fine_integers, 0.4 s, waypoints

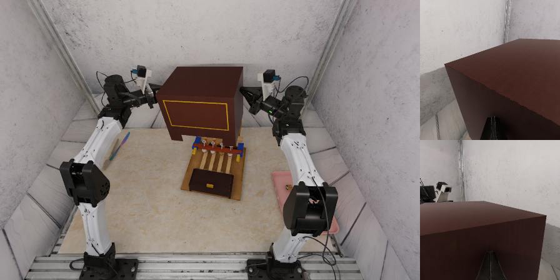R 480 -187 471, 61 78 12, 79 -62 3, 0. L 545 106 433, 46 -89 2, -89 -46 4, 0. Camera -129 -73 881, 67 1 -74, 0 -100 -1
48029,-18722,47130,-15544,-7935,-17836,0,54510,10560,43272,15440,-8970,15330,0

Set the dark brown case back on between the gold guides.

49135,-23609,44313,-16117,-7136,-17433,0,55767,4510,42423,15094,-9569,15038,0
